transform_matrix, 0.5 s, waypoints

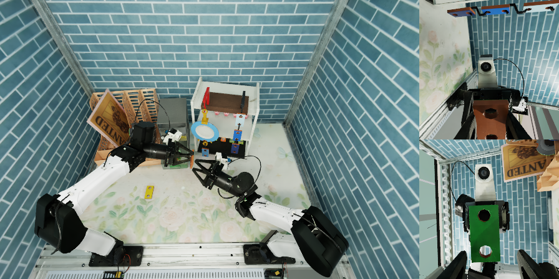R 247 -21 283, 44 87 21, -3 24 -97, 58. L 285 7 297, 0 -97 -26, 0 -26 97, 34. Camera -128 -60 894, 64 -1 -77, -1 -100 1
right matrix: 0.898 -0.028 0.439 0.247 -0.419 0.243 0.875 -0.021 -0.131 -0.970 0.207 0.283; gripper: 0.058
left matrix: 1.000 0.003 0.000 0.285 0.001 -0.258 -0.966 0.007 -0.003 0.966 -0.258 0.297; gripper: 0.034

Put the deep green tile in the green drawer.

right matrix: 0.898 -0.006 0.440 0.256 -0.425 0.250 0.870 -0.009 -0.115 -0.968 0.222 0.294
left gripper: 0.028
